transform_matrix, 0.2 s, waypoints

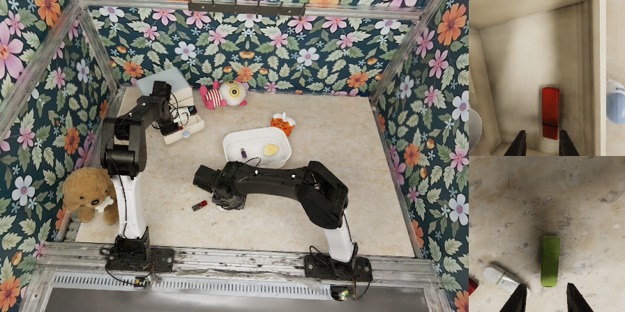R 197 37 44, 24 -4 -97, -18 -98 0, 35. L 500 282 46, 39 -5 -92, -85 -42 -33, 30. Camera -197 30 944, 54 0 -84, 4 -100 2
right matrix: 0.953 -0.183 0.242 0.197 -0.177 -0.983 -0.044 0.037 0.246 -0.001 -0.969 0.044; gripper: 0.035
left matrix: 0.366 -0.847 0.386 0.500 -0.908 -0.416 -0.052 0.282 0.205 -0.331 -0.921 0.046; gripper: 0.030

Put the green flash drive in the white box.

right matrix: 0.946 -0.225 0.234 0.203 -0.213 -0.974 -0.075 0.033 0.245 0.021 -0.969 0.025
left matrix: 0.366 -0.847 0.386 0.500 -0.908 -0.416 -0.052 0.282 0.205 -0.331 -0.921 0.047
